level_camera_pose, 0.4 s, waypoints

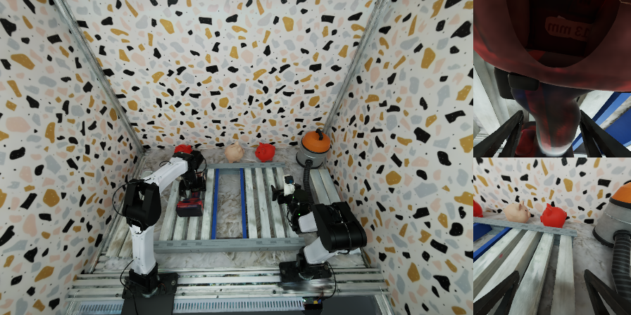R 219 787 520, -19 26 95, 98 -3 21, 94. L -213 809 483, 0 100 -6, 98 1 20, 79. Camera 891, -1 74 67, 100 1 0
R555697380481526595598497521094 L447702371500600494598501520079

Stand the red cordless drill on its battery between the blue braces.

L447701371501600495598500520078
